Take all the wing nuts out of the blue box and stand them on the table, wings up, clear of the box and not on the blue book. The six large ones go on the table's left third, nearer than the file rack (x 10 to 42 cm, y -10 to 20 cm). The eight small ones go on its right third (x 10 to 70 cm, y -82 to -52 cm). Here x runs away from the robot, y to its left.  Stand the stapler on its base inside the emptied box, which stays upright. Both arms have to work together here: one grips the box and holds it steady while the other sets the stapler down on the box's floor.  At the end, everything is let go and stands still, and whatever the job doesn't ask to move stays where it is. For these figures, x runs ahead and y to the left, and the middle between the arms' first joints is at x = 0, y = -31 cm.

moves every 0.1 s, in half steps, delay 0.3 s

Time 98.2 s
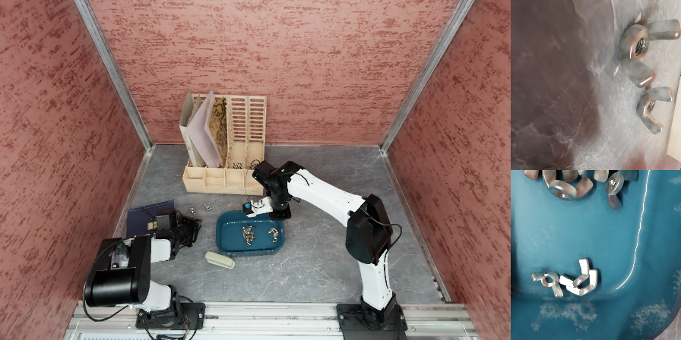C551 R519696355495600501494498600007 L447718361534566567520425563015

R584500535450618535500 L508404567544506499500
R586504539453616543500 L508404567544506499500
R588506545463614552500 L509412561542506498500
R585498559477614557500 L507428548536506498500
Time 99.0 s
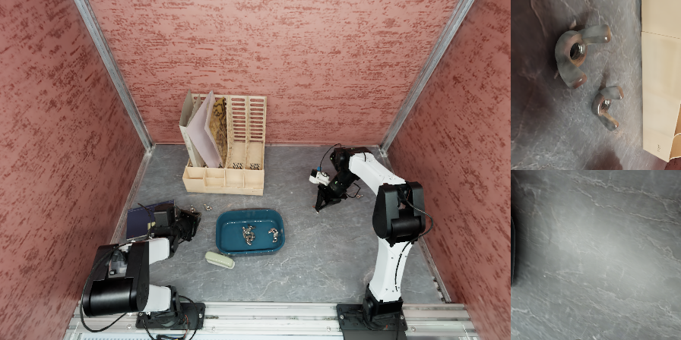C551 R559701366454587482583550526007 L447711365536559572521419556015

R597484584533594550500 L499486510508500500500
R590484579538582542500 L498492506
R576484573542564530500
R566488566543554523500
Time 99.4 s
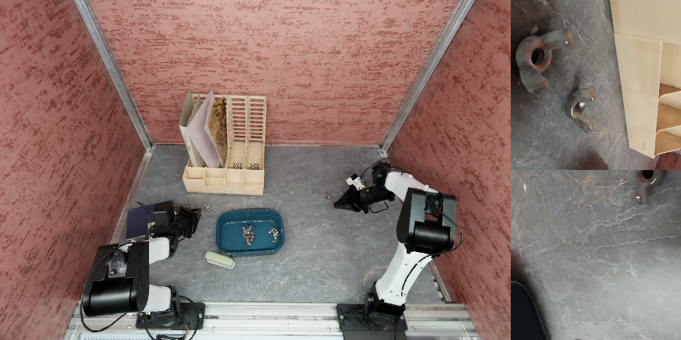C551 R578706371433572518568569476007 L447708367536554576521416550015

R551504555537538514500
R540520544534526508500
R524524537526512504500
R512534527518502503500
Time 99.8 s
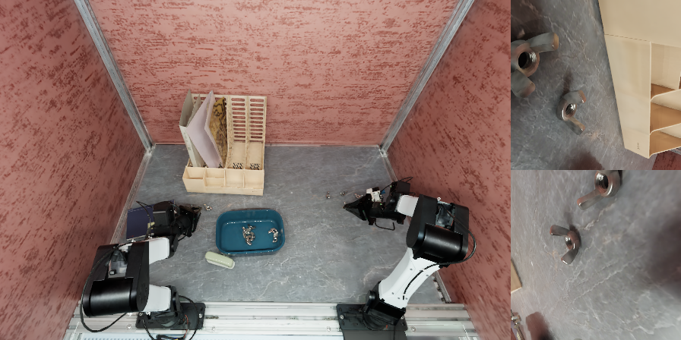C551 R588713374436561547545579459007 L447707368537553577521415548015

R509526521512498503500
R507518516512498503500
R507508514510498501500
R507508512508500498500
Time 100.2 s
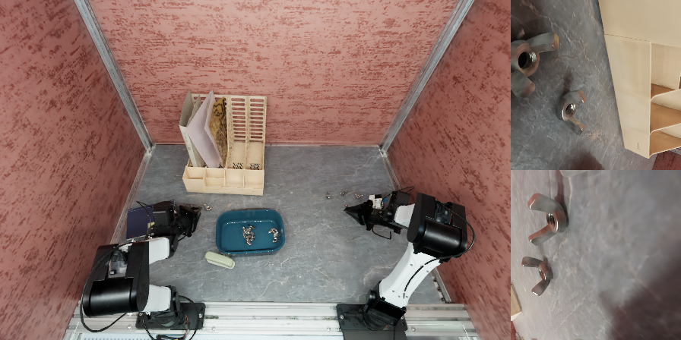C551 R591720375438556555539582459007 L447707368537553577521415548015

R507508510
R508508508
R508508508
R510508509
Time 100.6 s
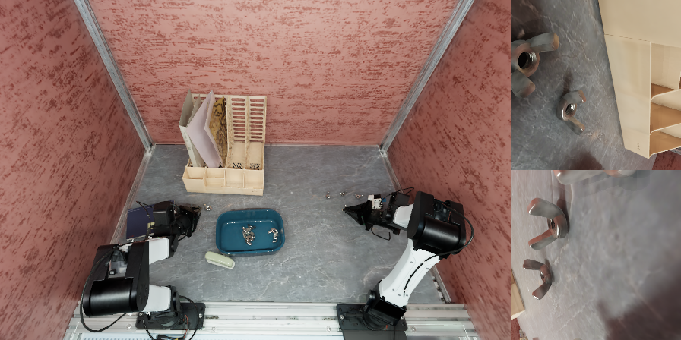C551 R590721376437553556537585462006 L447707368537553577521415548015

R508508506
R508508506
R508506504
R508506504
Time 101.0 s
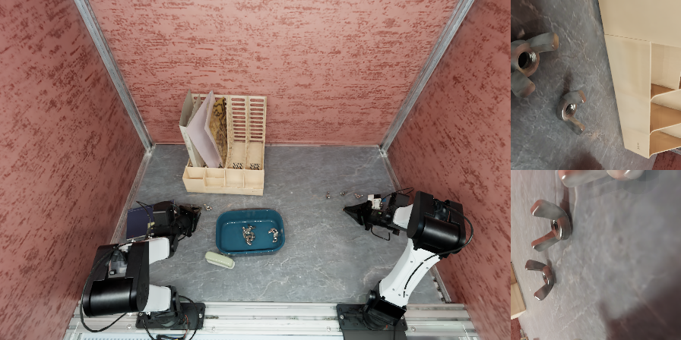C551 R590721376436552557537586464006 L447707368537553577521415548015

R508506502
R506506502
R504506500
R504506498
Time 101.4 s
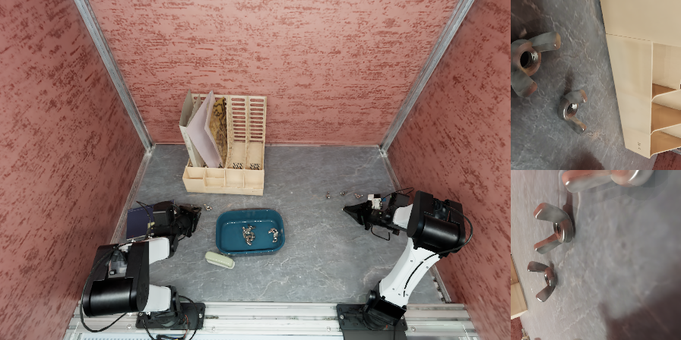C551 R590721377436551557537586465006 L447707368537553576521415549015

R504506498
R504506498
R504504498
R504504500
R504504498
R504504498
R502504498
R502504498
R500502496496500500514 L512516471478510507516
R498498494496500500508 L524532439457518514516
R503496480496496502500 L539516418444534527509
R510502467494496502500 L552506401434546538500
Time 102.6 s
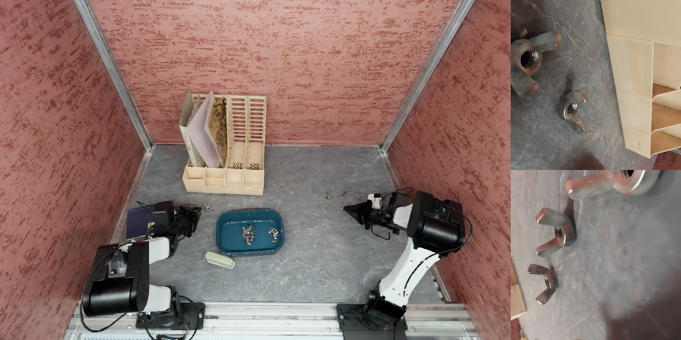C551 R591721377437552558538586465009 L447707368537554576521416550019

R517488455492498506500 L558490395433556554500
R519474445488498507500 L558482391432562566500
R511444453489498509500 L558486391439568581500
R502414466495496510500 L552492395445570591500
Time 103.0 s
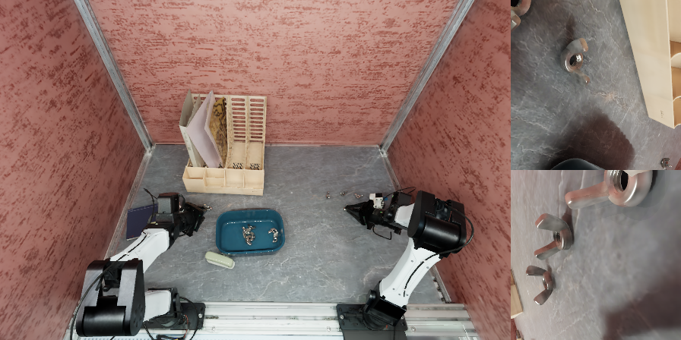C551 R593721377437553557539585465014 L455702362541570559540428557031

R495402490508496508500 L550506401454572600500
R495394512522494507500 L545508412466574604500
R491410522525492509500 L552516425484574603500
R485426519525492513500 L560520437498576600500
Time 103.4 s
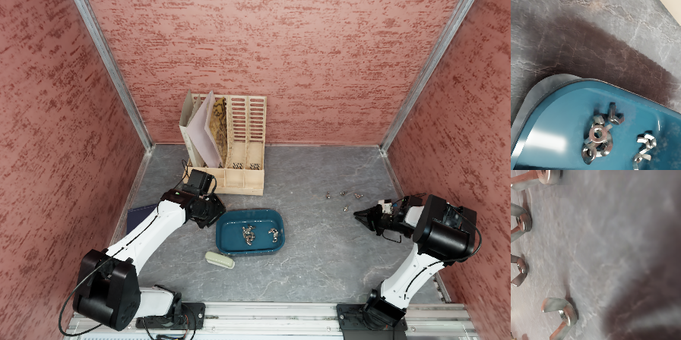C551 R599719369441561553540579453014 L473691353532590529579458544031

R481436517523492515500 L551540451505566584500
R481438517525492515500 L540556468510554569500
R481438519525492513500 L501560486505530546500
R481438521525492513500 L472556498502512532500
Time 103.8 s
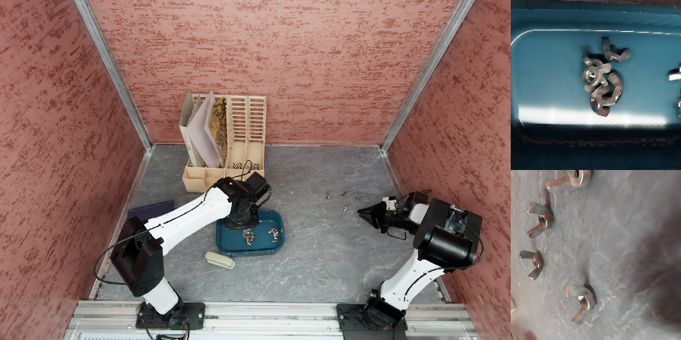C551 R600715369443563553542578453014 L493691343502598518600497504031

R481440519525492513500 L466538506501502522500
R481448517523492515500 L466530504501500518500
R481460515517492515500 L470524504499500518500
R483472511513494513500 L468524502499500518500
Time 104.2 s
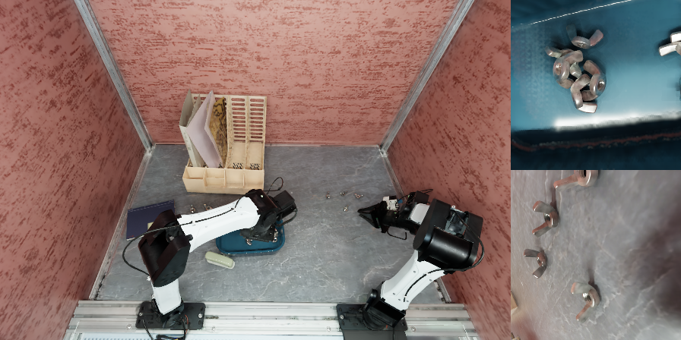C551 R600713369443562554542578454014 L500697339489597521598514486031

R486480505509496511500 L468522502499500518500
R490488501506498508500 L468522502499500518500
R494494500 L474520500499500516500
R496500498 L480516499497500512500
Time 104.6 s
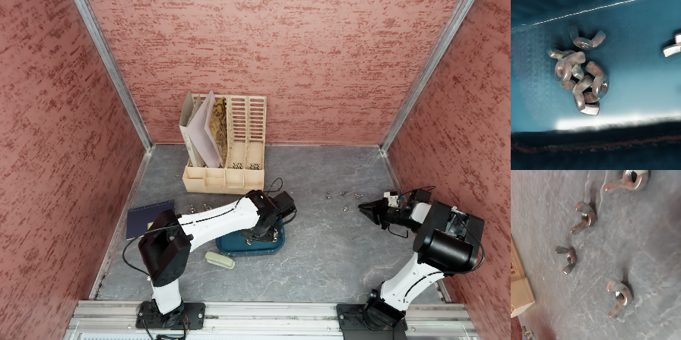C551 R599708371440556557540583461014 L499698339489597522598514486031

R498502496 L486508497498500508500
R498504496 L492500496
R498506496 L496498496
R498506496
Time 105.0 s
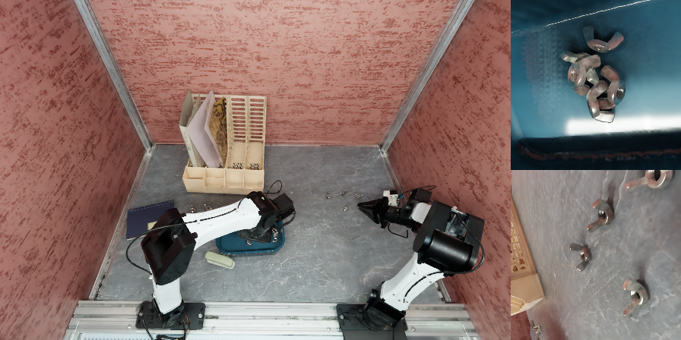C551 R598706372437553558538585464014 L496701340483596522597520486031

R500506496
R500504496
hold
hold
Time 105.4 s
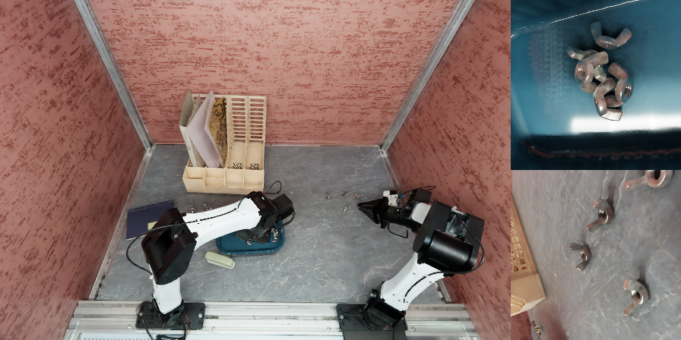C551 R598707371437553558538585463014 L495701339481596521597522486031

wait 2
L507518510502500494495
L513538521507498490495
L507558524504498492494
L499568524502498494494
L497560522502498494495
L499548520502500494500
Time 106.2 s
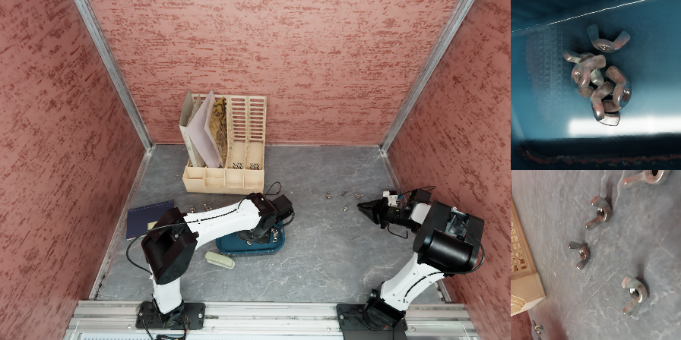C551 R598707371437553557538585463014 L495703340482596522597521487026

L503538518504500494500
L505536516502502494500
L499536512500500496500
L494534508500500498500
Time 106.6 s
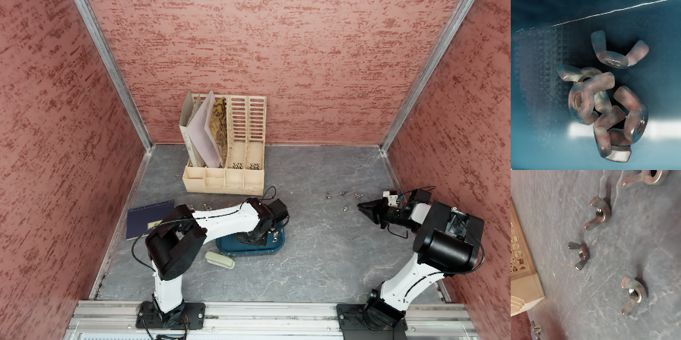C551 R598707371438553557538585463014 L493712342481596521597522488021

L498522506
L502514504
L504506506
L504506504
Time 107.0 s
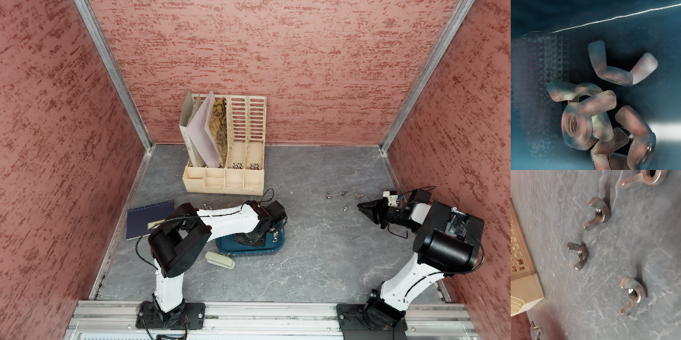C551 R598707371438553557538585463014 L492717343481596521597522488021

L502506504
L500506504
L500506502
hold
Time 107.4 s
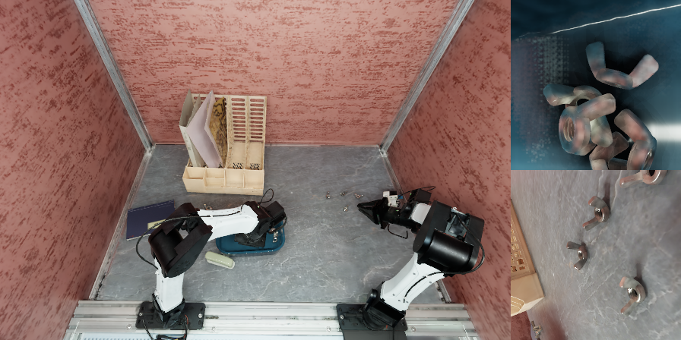C551 R598707371438553557538585463014 L492718343482596522597521488021

hold
hold
hold
hold
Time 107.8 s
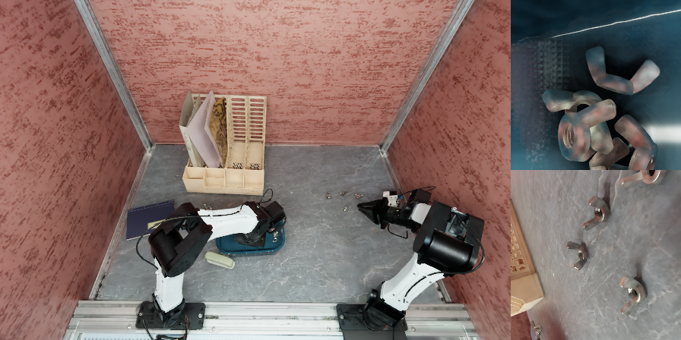C551 R598707371438553557538585463014 L492718344482596522597521488021

hold
L500500498498500500495
L500500498498500500495
L500500500500500500494
L500498500500500500494
L500498500500500502495
L500498500500500502495
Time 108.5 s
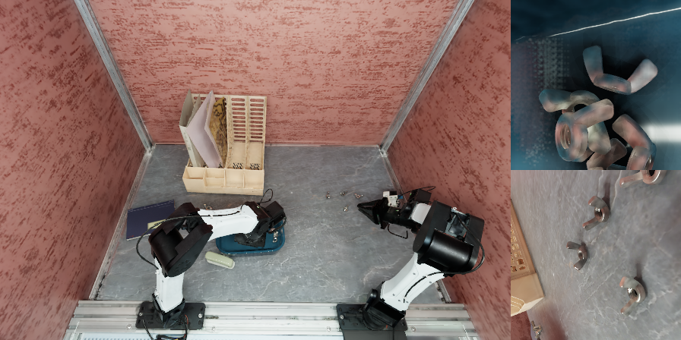C551 R598707371438553557538585463014 L492719343483596522597520488015

L500498500500500502495
L500498500500500502495
L500498500500500500495
L500498500500500500495
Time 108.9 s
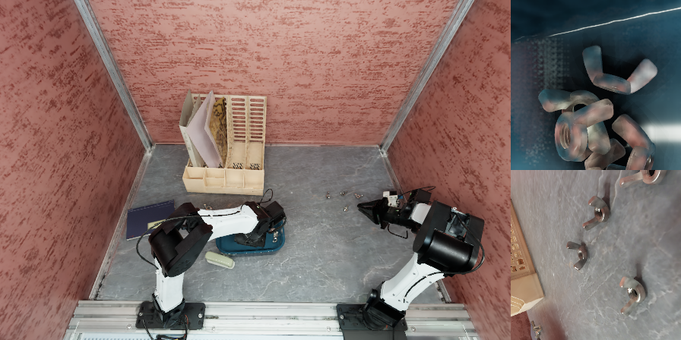C551 R598707371438553557538585463014 L492719343483596521597520488009

L500498500500500500507
hold
hold
hold
R494504498494504494518 L488496491500500502500
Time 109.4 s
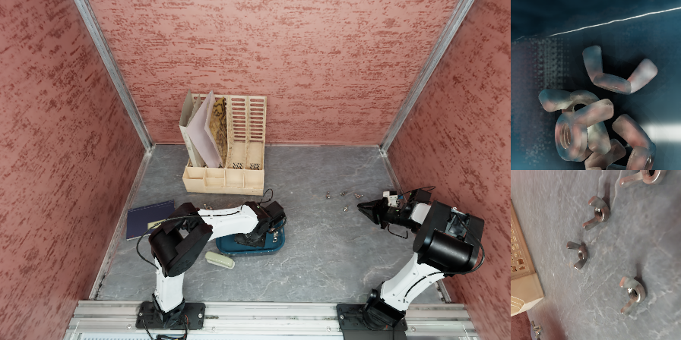C551 R598707371438553557538585463014 L492719343483596521597520488009

R488508495487506489518 L479494481498500504500
R469508486479510481509 L475476479496500504500
R451506479471514474500 L471458474496500506500
R428504466466516466500 L476430471494498506500
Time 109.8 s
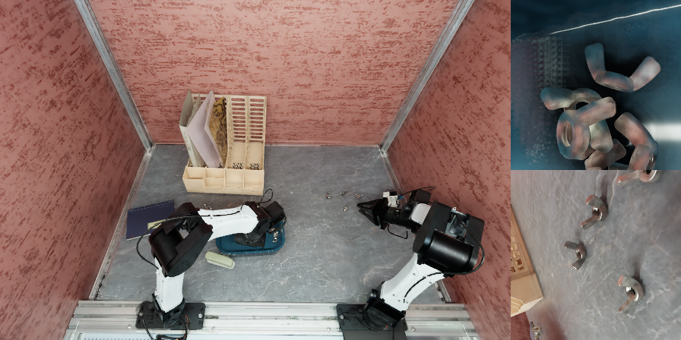C551 R598707370438555557538584461027 L492719343482596521597521488009

R418502461464520460500 L488406471496498502500
R414504457462520456500 L505368478493494484500
R417506453461522454500 L513342479490488469500
R421506451461522452500 L496332508490472431500
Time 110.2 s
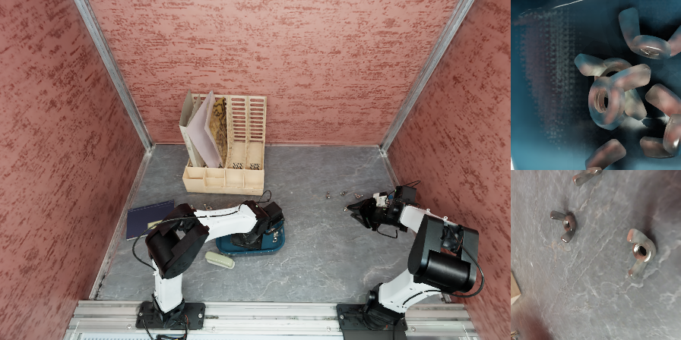C551 R588706367445566551547575453031 L488716340477596517596525487009

R425502452463524450500 L474336537490458401500
R426490462469522448500 L436376566501450382500
R424482466475520448500 L431412580513452373500
R424486464473518446500 L423470582531460378500
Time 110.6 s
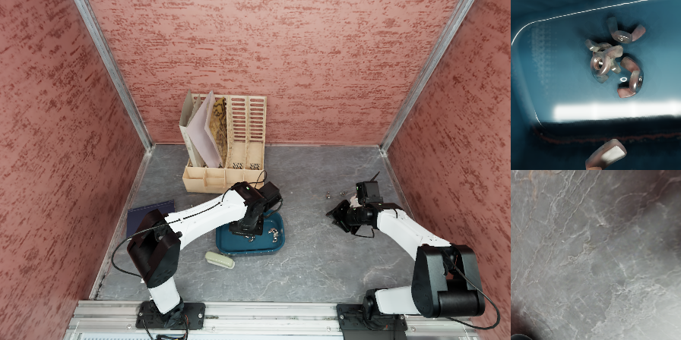C551 R565705357463586536564551443031 L489693342496599513600505495009

R426492456471516444500 L423496592547464381500
R429492454471514440500 L429526588560472401500
R429488452472512438500 L437538584569476420500
R429486452474510438500 L456542574567486444500
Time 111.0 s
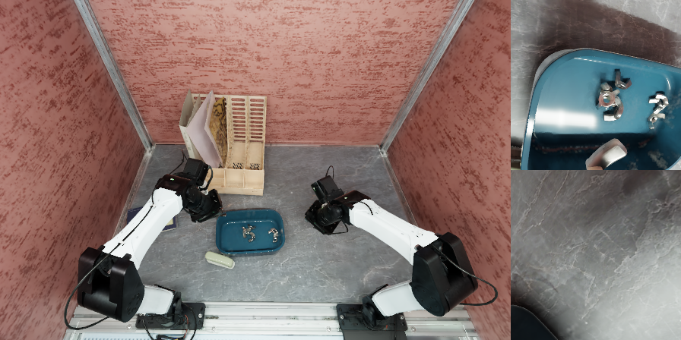C551 R546701350482595525575529441031 L467686352541588523581453534009

R433484450474508438500 L464542564560490459500
R430488460479506445500 L477544555550494473500
R428492470485504451500 L486550541541496482500
R453516483490502463500 L498538530533500490500
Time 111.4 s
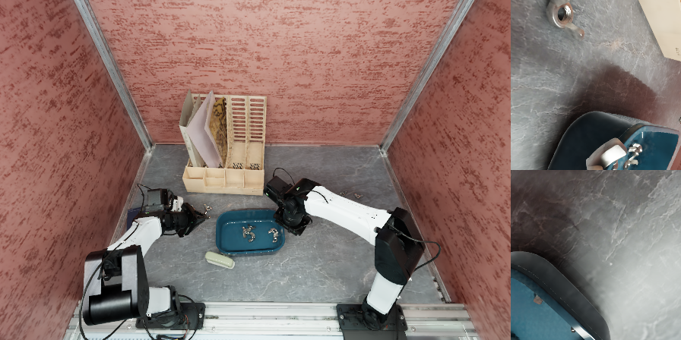C551 R525697344504599512580504441031 L453704358561565546550424542009

R478538493494502472500 L503528522526502494500
R516544495496502474500 L505510518522504495500
R524540503499504480500 L504514506512502497500
R524528503501504484500 L502514498
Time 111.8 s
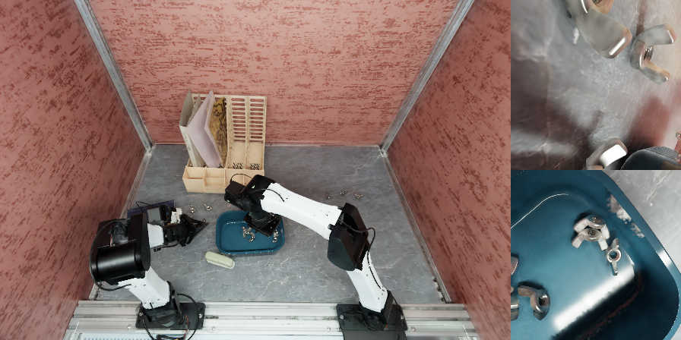C551 R508697341517598506582489443031 L451719359564557552540418541008

R520524505501504486500 L500512492
R516516507503502488500 L499512490
R514514509503502490500 L497512490
R514514509503502490500 L497512490
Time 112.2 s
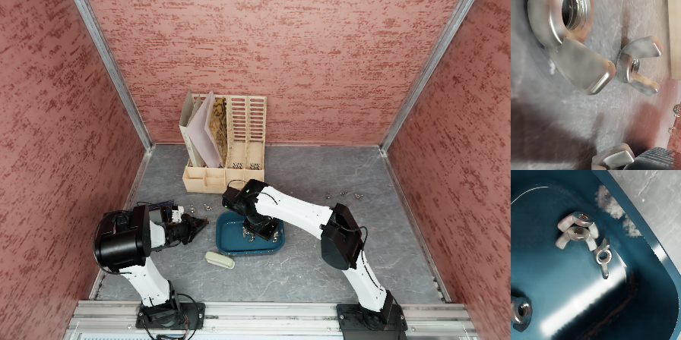C551 R509701339522597504581483444031 L452720362567551554538414534008

R514514509503502488500 L499512490
R512514509503502490500 L497512490
R510514505500502492500 L497512490
R508508502500502494500 L498512492494498502500
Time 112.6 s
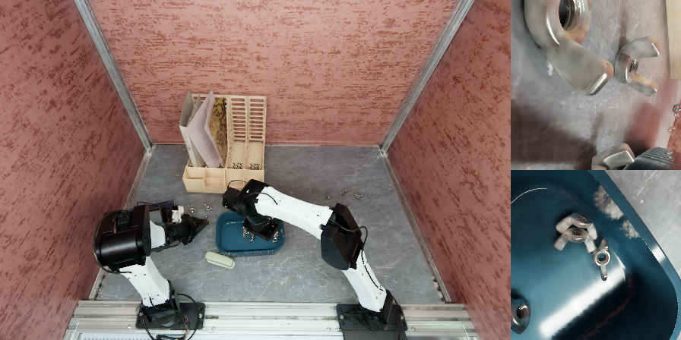C551 R509701340523597504581483444031 L452720362567551554538414533008

R506502500 L498512492494498502500
R504500498 L498512492494498502500
R502500498 L498510492494498502500
L498508494494498502500
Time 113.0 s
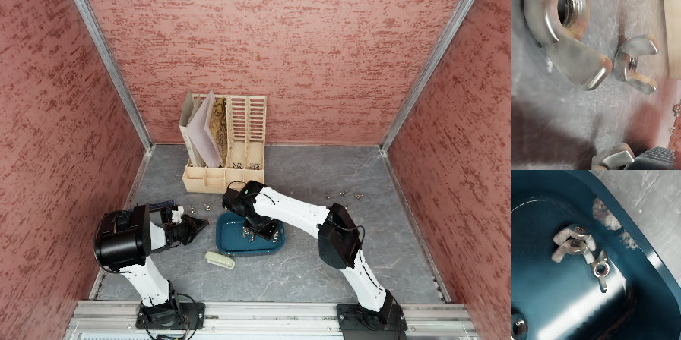C551 R510702341526596505580482443031 L452720362567550555539413532008

L498508494494498502500
L498508494494498502500
R498496500 L498508494494498502500
R498496500 L498508494
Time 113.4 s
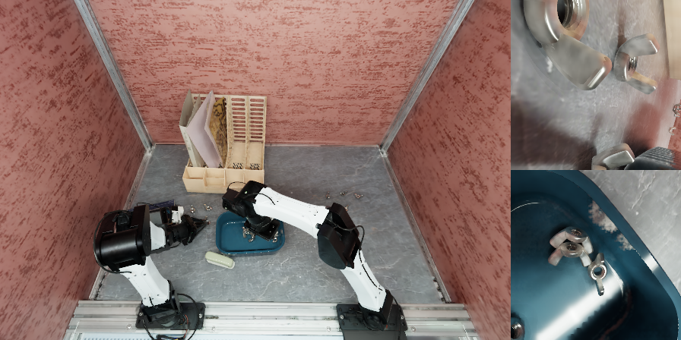C551 R511703341527596505579480442031 L452720362567550555539413531008

L498508494
L498508494
R498496500 L498508494
R498498500 L498508494
L498508494
R494518506504500506495 L501506490494498500514
R491540510505502510495 L501502488492500500508
R500558508506502508494 L497500478492504500500
R504560508506502508494 L488508463490504499500
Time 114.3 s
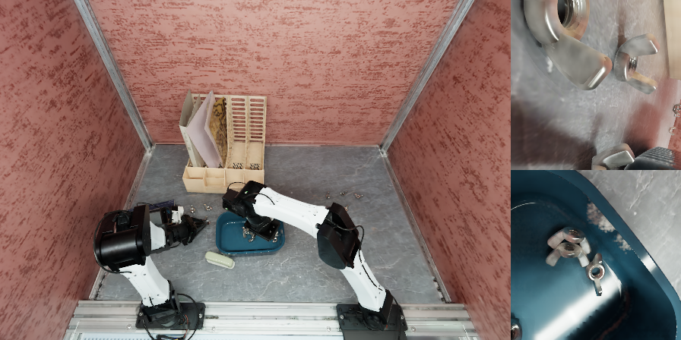C551 R511703340528596505579480443030 L452720361566550555539414532010

R501546510506500508495 L483494453488504497500
R501534510505500510500 L479482445484504495500
R499526510505500510500 L483452455488502495500
R502524508506498508500 L488422471
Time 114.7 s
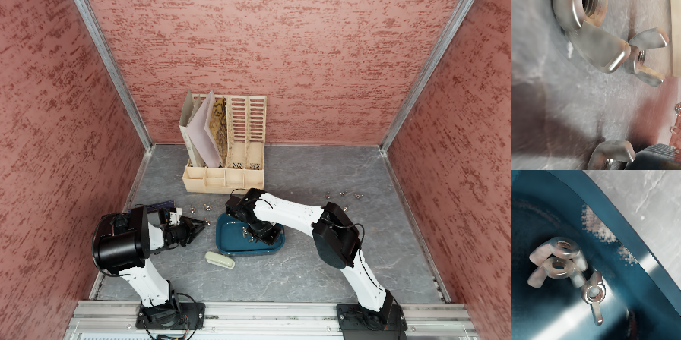C551 R513713340529596503578478442022 L450720359566551554538414534015

R502518506504498506500 L492408504514506501500
R504516504504498506500 L488398535532508504500
R502508504504498506500 L493412546538508502500
R502502504504498504500 L495428544536510500500
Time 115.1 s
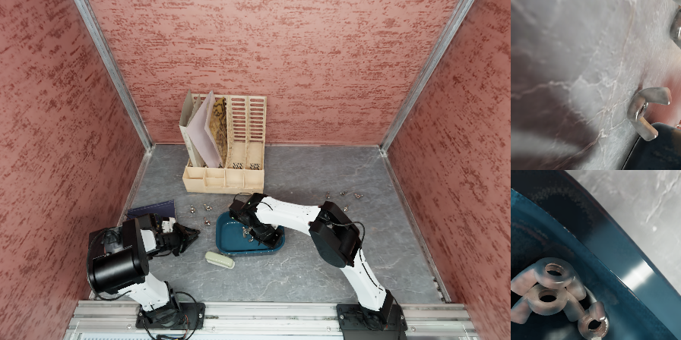C551 R515719340529596503578478441021 L446719350564560548536421549015

R498496504504496506500 L500436542536510498500
R498496504504496504500 L499436544536510498500
R498496504504496504500 L499434548538510498500
R498496504502498504500 L499434548538510498500
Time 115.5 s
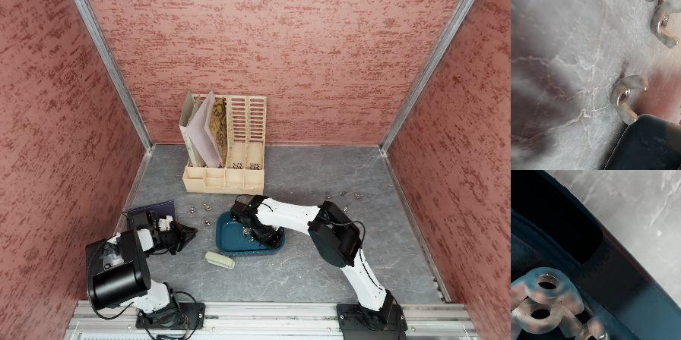C551 R516721340529596503578478441021 L445715349563561548537422550015

R498496504502498504495 L499438544536510498500
R498496504502498504495 L504450532530508496500
R498496502502498502494 L507466518520506495500
R500496500500500502494 L508482508510504495500
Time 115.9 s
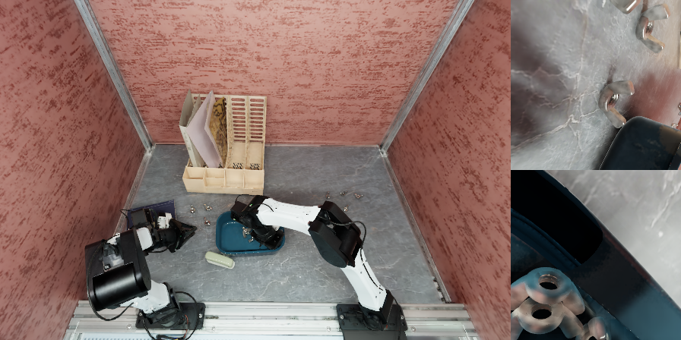C551 R516721340528596504578479441019 L444712352563559550539420545015

R500496500500500500495 L506490502504502496500
R500496500500500500495 L504496500
R500496500500500500495
R500496500500500500495
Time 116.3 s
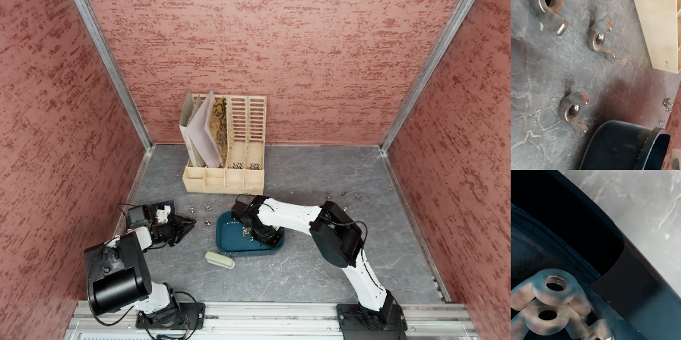C551 R515721341527596505579481442011 L444707355565553555539415536015

hold
hold
hold
R500498500500500500507
